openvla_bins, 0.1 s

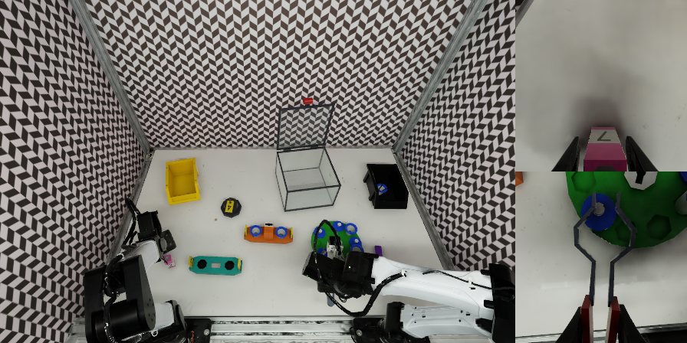R 215 318 775, 5 35 94, 100 4 -6, 27. L -339 255 912, -25 22 94, 86 -40 32, 42. Camera 886, -1 -63 -77

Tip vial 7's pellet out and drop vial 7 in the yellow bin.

128 128 128 128 128 128 73 128 128 128 128 128 128 113
